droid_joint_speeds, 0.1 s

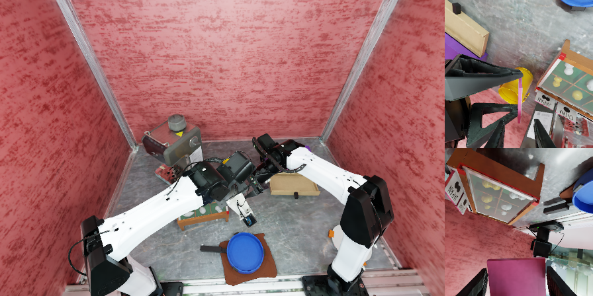R joints 30 104 90 -61 -47 89, 273 -5 201, -21 72 -67, -82 -49 -27, 55. L joints -55 89 90 -62 -14 99, 245 20 245, 47 -24 -85, -37 82 -43, 27. Camera -99 62 803, 70 -1 -71, -4 -100 -2

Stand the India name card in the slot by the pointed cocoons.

[0.00, 0.00, 0.00, 0.00, 0.00, 0.00, 0.50, 0.06, 0.03, -0.15, 0.30, 0.06, 0.10, 0.72]
